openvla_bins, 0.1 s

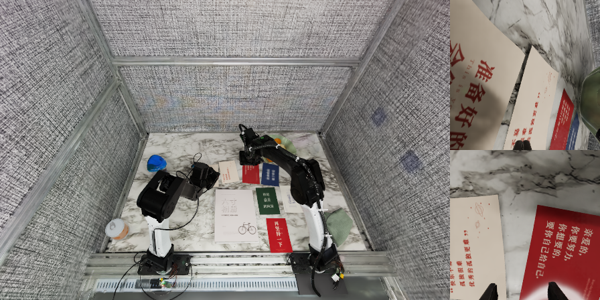R 105 69 997, -20 39 90, 98 4 20, 39. L -39 129 1005, 49 -17 86, 47 -77 -43, 0. Camera 889, 0 -64 -77

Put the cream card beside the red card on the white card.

121 130 131 126 127 129 111 128 128 128 127 128 129 0
